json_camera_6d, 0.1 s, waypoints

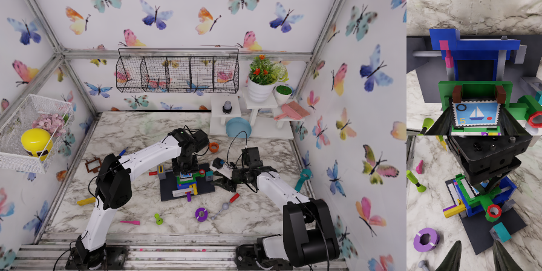R 50 176 829, -79 20 57, 26 -75 61, 37. L -75 158 869, -5 58 82, 98 -13 15, 55. Camera 881, 1 -63 -77
{"right": {"position": [0.050, 0.176, 0.829], "rotation": [-0.551, -0.635, -0.541, 0.257, -0.746, 0.614], "gripper": 0.037}, "left": {"position": [-0.075, 0.158, 0.869], "rotation": [-0.191, -0.808, 0.558, 0.980, -0.127, 0.152], "gripper": 0.055}}

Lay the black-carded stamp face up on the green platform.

{"right": {"position": [0.050, 0.175, 0.829], "rotation": [-0.549, -0.638, -0.541, 0.259, -0.744, 0.615], "gripper": 0.037}, "left": {"position": [-0.078, 0.162, 0.864], "rotation": [-0.193, -0.828, 0.527, 0.978, -0.121, 0.169], "gripper": 0.051}}
